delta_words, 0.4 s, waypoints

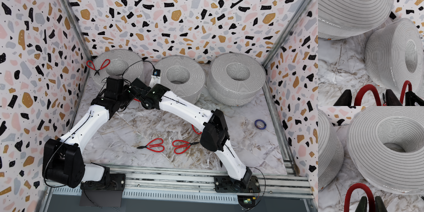R -11 735 542, 16 62 76, 98 0 -21, 9. L -129 738 525, 29 66 69, 67 -66 34, 42. Camera 931, 0 85 52, 100 0 0

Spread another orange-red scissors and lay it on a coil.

R right 6 up 1 away 5 cw 1 close 9 L left 13 up 19 near 14 tipaway 1 cw 4 tipleft 2 open 1
